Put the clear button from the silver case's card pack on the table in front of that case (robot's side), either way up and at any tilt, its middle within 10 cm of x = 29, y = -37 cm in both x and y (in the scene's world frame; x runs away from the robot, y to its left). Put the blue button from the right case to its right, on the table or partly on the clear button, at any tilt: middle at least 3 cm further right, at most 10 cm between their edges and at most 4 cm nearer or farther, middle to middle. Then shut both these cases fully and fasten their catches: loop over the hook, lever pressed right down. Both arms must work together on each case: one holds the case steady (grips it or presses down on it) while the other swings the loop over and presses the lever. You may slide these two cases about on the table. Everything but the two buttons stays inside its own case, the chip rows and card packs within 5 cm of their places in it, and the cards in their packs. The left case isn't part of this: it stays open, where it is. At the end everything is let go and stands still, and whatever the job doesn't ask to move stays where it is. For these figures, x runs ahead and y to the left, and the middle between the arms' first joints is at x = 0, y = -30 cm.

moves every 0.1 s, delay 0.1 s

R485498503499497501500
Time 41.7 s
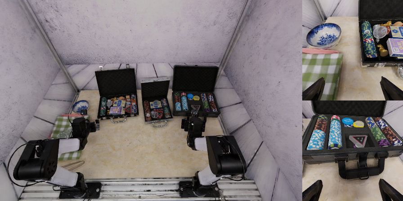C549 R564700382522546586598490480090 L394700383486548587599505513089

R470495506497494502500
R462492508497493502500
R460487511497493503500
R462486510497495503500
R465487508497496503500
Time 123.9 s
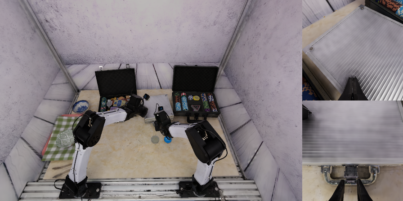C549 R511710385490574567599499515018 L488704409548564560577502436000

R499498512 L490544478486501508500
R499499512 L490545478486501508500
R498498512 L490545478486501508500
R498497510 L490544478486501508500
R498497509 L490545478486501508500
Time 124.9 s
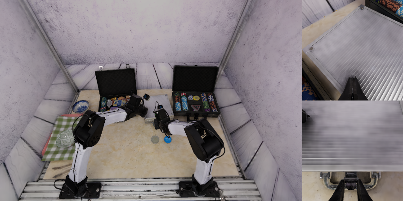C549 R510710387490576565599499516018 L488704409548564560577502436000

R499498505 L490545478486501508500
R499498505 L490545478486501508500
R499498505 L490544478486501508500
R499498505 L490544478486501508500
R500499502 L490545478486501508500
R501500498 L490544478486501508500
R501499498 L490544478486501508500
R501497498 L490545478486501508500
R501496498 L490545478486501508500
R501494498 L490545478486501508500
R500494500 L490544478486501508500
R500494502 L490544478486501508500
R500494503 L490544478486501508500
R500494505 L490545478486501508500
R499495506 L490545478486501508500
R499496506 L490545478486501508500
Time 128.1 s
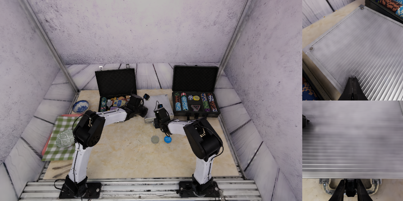C549 R510711389489574566599500516018 L488704409548564560577502436000

R500502497 L490544478486501508500
R500501498 L490545478486501508500
L490544478486501508500
L490544478486501508500
L490545478486501508500
R501503499 L490545478486501508500
R501504499 L490544478486501508500
R501506499 L490544478486501508500
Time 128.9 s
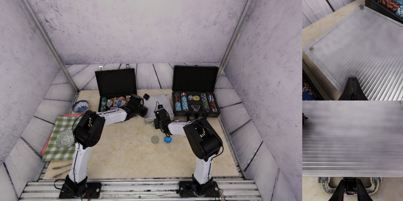C549 R511712388489574566599500516018 L488704409548564560577502436000

R500507499 L490544478486501508500
R500508499 L490545478486501508500
R500508499 L490545478486501508500
R500504500 L490544478486501508500
R499501502 L490544478486501508500
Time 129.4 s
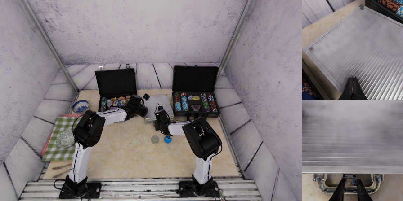C549 R511715387490575565599500516018 L488704409548564560577502436000

L490544478486501508500
R500500502 L490544478486501508500
R500500502 L490544478486501508500
L490545478486501508500
L490545478486501508500
L490545478486501508500
L490544478486501508500
L490545478486501508500
L490545478486501508500
L490544478486501508500
L490544478486501508500
L490545478486501508500
L490545478486501508500
L490545478486501508500
L490544478486501508500
L490544478486501508500
L490544478486501508500
L490545478486501508500
L490544478486501508500
R500498500 L490545478486501508500
R500496498 L490544478486501508500
R501495498500500500517 L490544478486501508500
R501494498500500500517 L490545478486501508500
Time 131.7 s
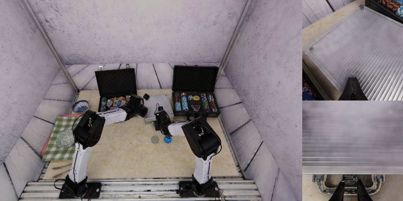C549 R511715387490575566599499515024 L488704409548564560577502436000

R500494498500499500510 L490545478486501508500
R499495497 L490545478486501508500
R499493498 L490544478486501508500
R499492499 L490544478486501508500
R499491500 L490545478486501508500
R499490500 L490544478486501508500
R498490500 L490544478486501508500
R498490500 L490545478486501508500
R498490500 L490544478486501508500
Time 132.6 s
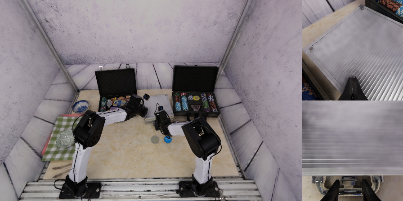C549 R511714388490574567599499515034 L488704409548564560577502436000

R498491499 L490544478486501508500
R498491499 L490544478486501508500
R499492498 L490544478486501508500
R499493498 L490544478486501508500
R498495499 L490545478486501508500
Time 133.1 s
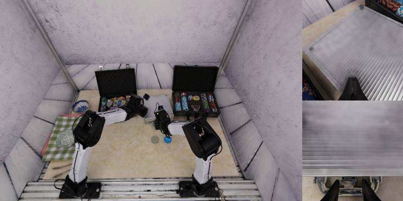C549 R511713388491575566599499515034 L488704409548564560577502436000

R498498499 L490544478486501508500
R498500499 L490544478486501508500
L490544478486501508500
L490544478486501508500
L490544478486501508500
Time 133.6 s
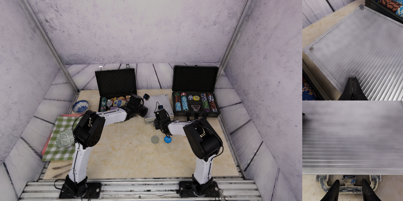C549 R511712387490575565599499516034 L488704409548564560577502436000

L490545478486501508500
L490545478486501508500
R499500502 L490544478486501508500
R499500503 L490544478486501508500
R499500504 L490545478486501508500
R499501504 L490545478486501508500
R499501503500500500495 L490544478486501508500
R499503502499500500495 L490545478486501508500
R499503502499500500495 L490545478486501508500
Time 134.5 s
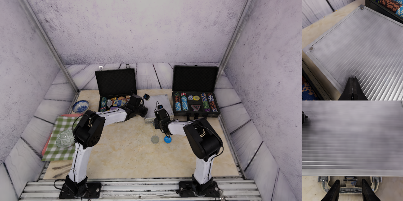C549 R510712388489575566599500516030 L488704409548564560577502436000

R499503502499500500495 L490545478486501508500
R500505500499501500495 L490544478486501508500
R501506499499501499495 L490544478486501508500
R501506499499501499495 L490544478486501508500
R501506499499500499495 L490545478486501508500
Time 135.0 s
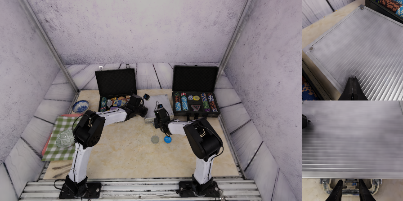C549 R510711389489574566599500516023 L488704409548564560577502436000

R501506499499500500495 L490545478486501508500
R501506499499500500495 L490544478486501508500
R500506498499500500495 L490545478486501508500
R500504498499500500509 L490544478486501508500
R500502497 L490544478486501508500
